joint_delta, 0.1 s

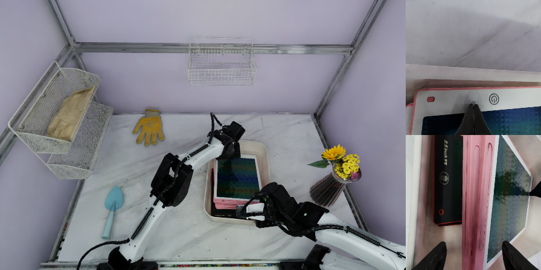R joints 44 56 30 -27 7 -54, 201 -135 93, 50 32 -81, 85 1 53, 63. L joints -40 145 126 -46 -4 -39, 461 -71 38, 38 -23 -90, -5 -97 23, 0. Camera -126 65 895, 63 -1 -77, -1 -100 1

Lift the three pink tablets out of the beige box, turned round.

R501498500512527501501 L499503486498508496500
